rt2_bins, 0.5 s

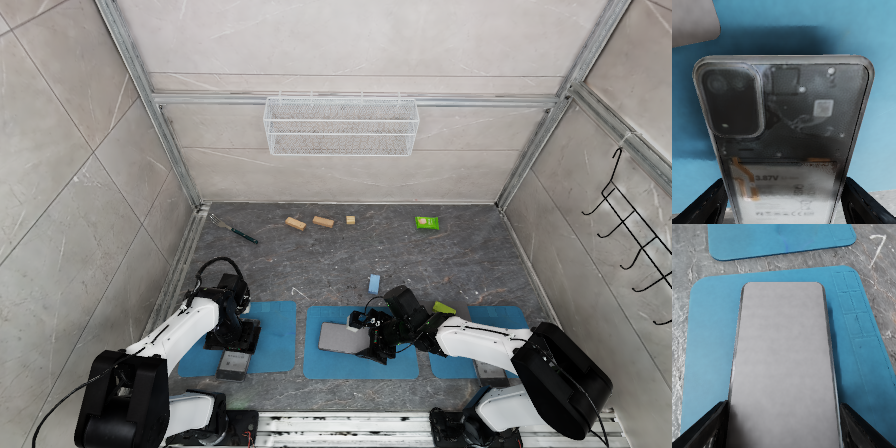R 197 -49 44, 12 67 -74, 99 -14 4, 77. L 176 280 37, -3 -1 -100, -9 -100 1, 77. Camera -133 31 891, 66 -1 -75, 1 -100 1

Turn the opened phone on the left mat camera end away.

0 125 131 115 128 128 134 101 128 129 116 128 128 142 101
